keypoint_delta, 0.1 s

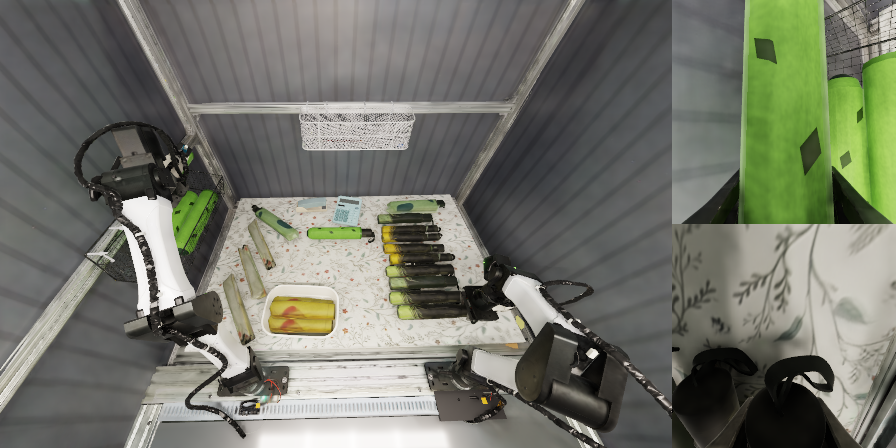R 428 748 231, -3 100 -1, 1 -1 -100, 40. L -468 374 433, -64 55 54, 66 75 2, 53. Camera 795, -1 77 63, 100 1 0

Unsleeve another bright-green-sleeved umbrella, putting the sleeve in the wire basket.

R501510502489499459489500539 L484519506476487479528550483
